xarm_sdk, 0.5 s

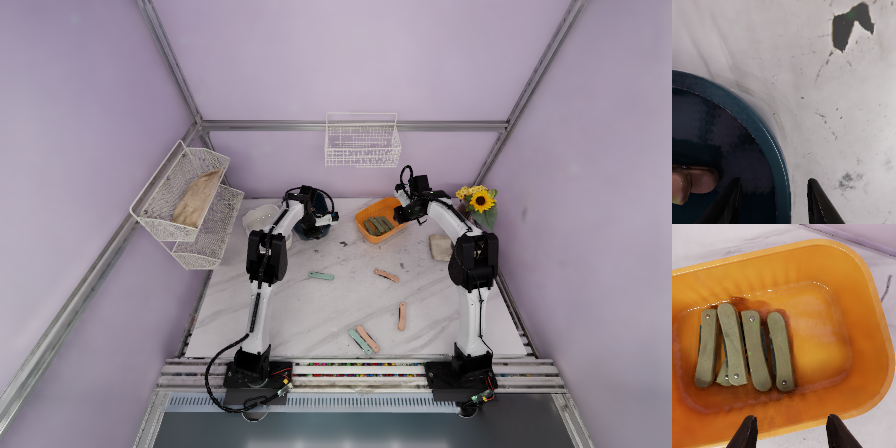R 544 -191 111, 46 19 -87, 36 -93 -1, 42. L 504 151 49, 17 -25 -95, -97 -24 -11, 42. Camera -120 68 885, 63 0 -78, 0 -100 0
right.set_servo_cartesian([543.9, -191.5, 110.8, -179.3, -30.1, 21.0])
right.set_gripper_position(367)
left.set_servo_cartesian([504.3, 151.4, 49.3, -173.7, -16.2, -78.0])
left.set_gripper_position(365)

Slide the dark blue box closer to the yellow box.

right.set_servo_cartesian([544.8, -192.3, 112.6, -179.4, -30.2, 21.4])
left.set_servo_cartesian([508.7, 150.1, 56.8, -171.5, -17.4, -78.6])
left.set_gripper_position(0)
